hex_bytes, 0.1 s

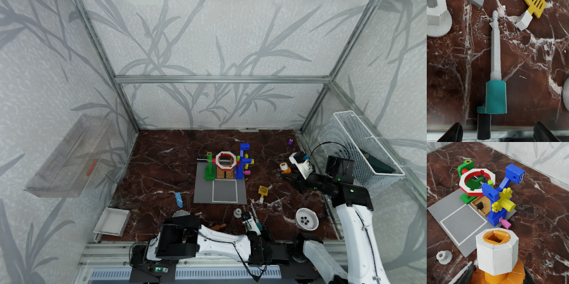R 295 620 353, -57 55 61, 73 0 68, 37. L 197 820 180, 31 78 55, 84 -49 22, 62. Camera 894, 0 77 64, 100 0 0

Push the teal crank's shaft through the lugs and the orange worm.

800800800800800800FFF7FE8027F8808807803537
